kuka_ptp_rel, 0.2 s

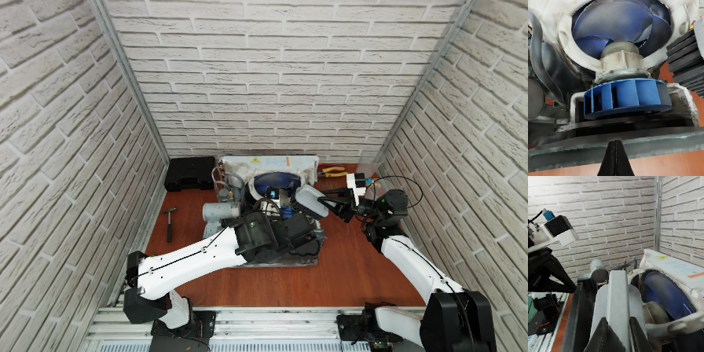R joints 4 71 43 44 -74 20, 291 -127 329, 22 97 8, 97 -21 -11, 16. L joints -70 91 103 -79 -41 -59, 215 30 297, 71 -5 -70, -6 -100 1, 0. Camera -95 53 861, 66 0 -75, 2 -100 2

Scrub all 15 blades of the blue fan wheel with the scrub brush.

R: PTP_REL {A1 -0.03, A2 -0.22, A3 0.27, A4 -1.22, A5 -0.08, A6 -0.89}
R: GRIP(0.0)
L: PTP_REL {A1 0.02, A2 -0.16, A3 -0.26, A4 0.16, A5 0.05, A6 -0.03}
